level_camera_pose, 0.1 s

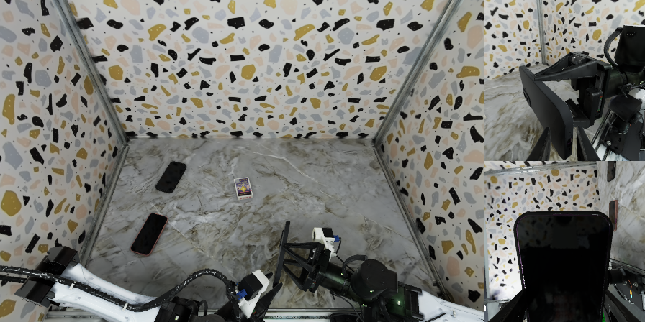R 115 630 247, -90 2 44, -3 100 -9, 74. L 75 616 182, 77 8 63, 64 -5 -77, 23. Camera 889, 1 76 65, 100 -1 0
R529658312410502544497600491074 L519654295577508563564495423023

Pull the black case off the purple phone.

R529658312410502544497600491058 L519655296570511570571498429024
